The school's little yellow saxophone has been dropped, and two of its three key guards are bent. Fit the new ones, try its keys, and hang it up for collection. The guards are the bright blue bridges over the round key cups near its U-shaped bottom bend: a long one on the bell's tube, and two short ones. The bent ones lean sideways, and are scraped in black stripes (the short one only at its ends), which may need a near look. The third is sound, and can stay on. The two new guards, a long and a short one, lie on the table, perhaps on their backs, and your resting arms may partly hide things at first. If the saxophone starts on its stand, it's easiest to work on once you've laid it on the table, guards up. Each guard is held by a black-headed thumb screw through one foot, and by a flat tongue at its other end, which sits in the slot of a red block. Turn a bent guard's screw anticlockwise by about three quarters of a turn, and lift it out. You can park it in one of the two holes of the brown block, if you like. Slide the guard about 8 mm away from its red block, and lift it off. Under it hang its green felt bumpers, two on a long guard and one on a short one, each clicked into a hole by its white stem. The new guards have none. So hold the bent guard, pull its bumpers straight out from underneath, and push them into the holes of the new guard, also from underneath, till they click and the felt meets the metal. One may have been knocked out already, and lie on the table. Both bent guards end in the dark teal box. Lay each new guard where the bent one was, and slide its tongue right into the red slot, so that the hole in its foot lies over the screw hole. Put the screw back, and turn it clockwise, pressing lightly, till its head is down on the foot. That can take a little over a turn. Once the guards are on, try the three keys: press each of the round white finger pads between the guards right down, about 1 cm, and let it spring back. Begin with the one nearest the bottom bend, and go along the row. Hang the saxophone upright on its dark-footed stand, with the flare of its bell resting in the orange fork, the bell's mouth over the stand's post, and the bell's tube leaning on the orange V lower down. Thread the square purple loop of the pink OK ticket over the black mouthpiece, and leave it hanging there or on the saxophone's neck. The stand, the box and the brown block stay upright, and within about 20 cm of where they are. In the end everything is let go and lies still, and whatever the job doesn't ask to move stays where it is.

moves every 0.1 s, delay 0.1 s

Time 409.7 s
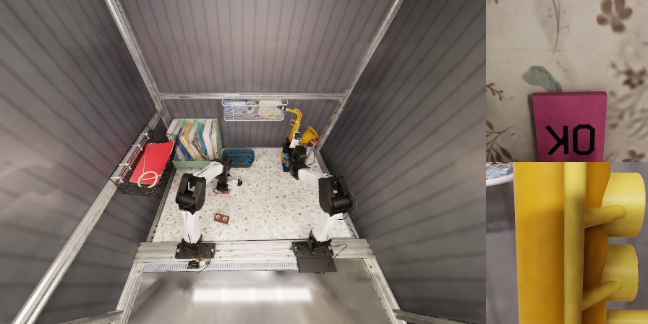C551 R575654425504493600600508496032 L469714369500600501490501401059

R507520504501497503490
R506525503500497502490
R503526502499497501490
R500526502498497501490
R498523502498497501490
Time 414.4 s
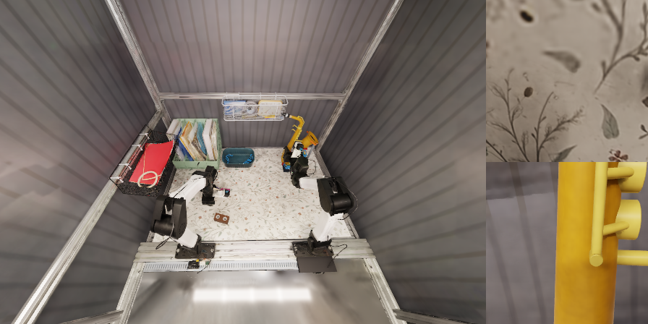C551 R576666416498492600599512503050 L451707343500600499504499400059

R472505494493494493500 L495497490
R470508499492493492500 L499498496
R466511503490491490500 L499499496
R463512505489490489500 L499499496
R465513505489490490500 L499499496
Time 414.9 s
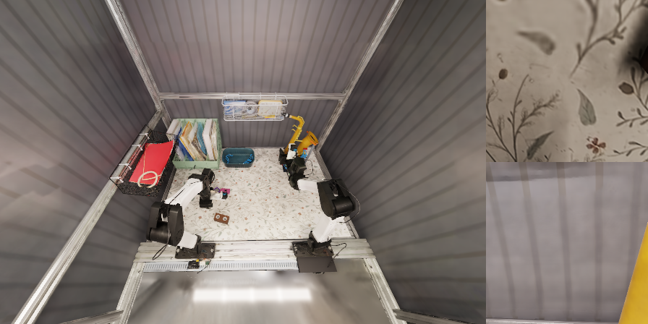C551 R565667414488498599599505513050 L449707340500600500505500400059

R462519503488489489500 L499499497
R462527501487488488500 L499498498
R464529501487489489500 L499498499
R462534499487488489500
R461538497486488488500
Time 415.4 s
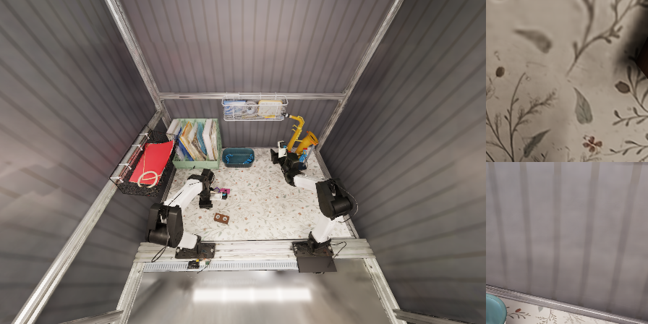C551 R550668415472508596596496529050 L449706340500600501506501400059

R464537496487488488500
R463536493488488488500
R463537491488487488500
R464536491489488489500
R463537488488487489500
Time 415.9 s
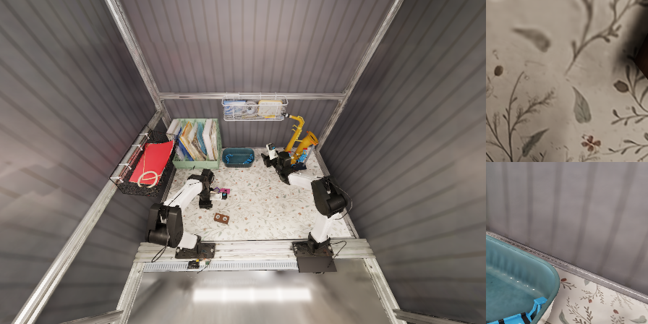C551 R535676413457522588588490545050 L449706339500600500506500400059

R463537486488486489500
R466535486489487489500
R466535483490486489500
R466537481489486489500
R468536480490486489500
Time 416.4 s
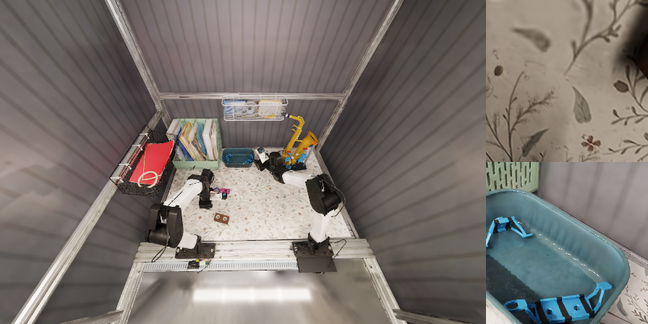C551 R520683408445534576577486562050 L449706339500600500506500400059

R467536478490486489500
R467536475490485489500
R470534476490486489500
R470534473490485489500
R470535471490484489500
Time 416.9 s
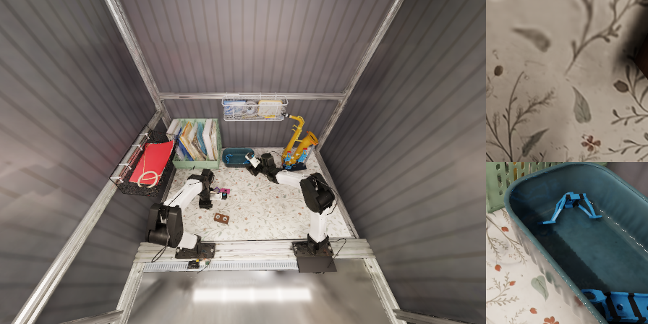C551 R507691400435545561562485577050 L449706339500600500506500400059

R473534471490485490500
R473535468490485490500
R474535466489484490500
R476533467490485490500
R476532464490484490500
